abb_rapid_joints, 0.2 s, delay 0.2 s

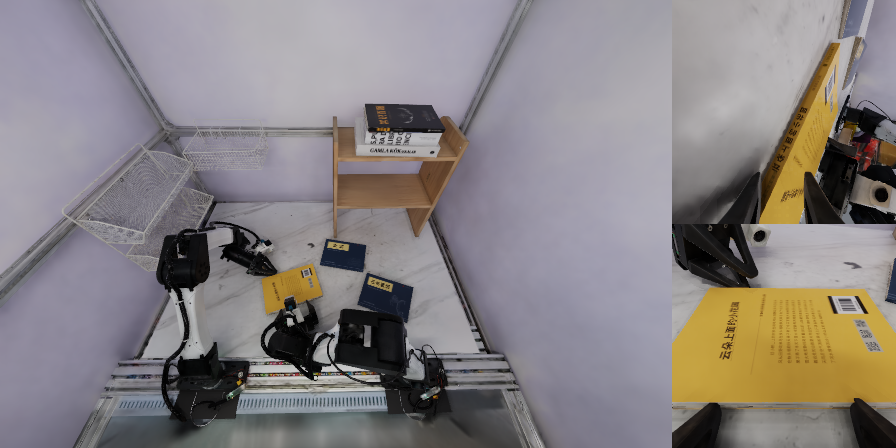R joints 81 118 49 23 53 39, 192 79 16, 86 29 -42, 33 -95 2, 89. L joints 3 131 86 -72 55 30, 331 182 21, -24 -83 -51, -10 -50 86, 26. Camera -56 -61 795, 63 -1 -77, -1 -100 1
T_ROB_R: MoveAbsJ [80.6,117.6,48.7,23.0,53.1,38.9], vmax, fine, tool0;
T_ROB_R: g_MoveTo 89.4;
T_ROB_L: MoveAbsJ [2.9,131.5,85.7,-72.4,54.5,30.0], vmax, fine, tool0;
T_ROB_L: g_MoveTo 26.0;

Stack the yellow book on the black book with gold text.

T_ROB_R: MoveAbsJ [80.2,117.8,49.0,22.7,52.5,38.8], vmax, fine, tool0;
T_ROB_R: g_MoveTo 89.9;
T_ROB_L: MoveAbsJ [2.2,130.2,84.4,-74.3,53.0,29.2], vmax, fine, tool0;
T_ROB_L: g_MoveTo 25.9;
